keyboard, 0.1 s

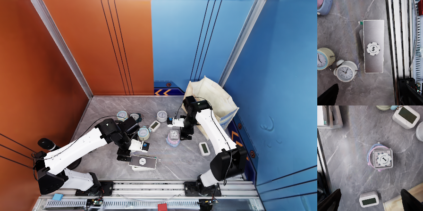R 134 690 382, -26 97 3, 11 0 99, 93. L -137 689 264, 24 97 -3, -16 1 -99, 93. Camera 901, 0 76 65, 100 0 0

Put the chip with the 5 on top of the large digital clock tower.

-
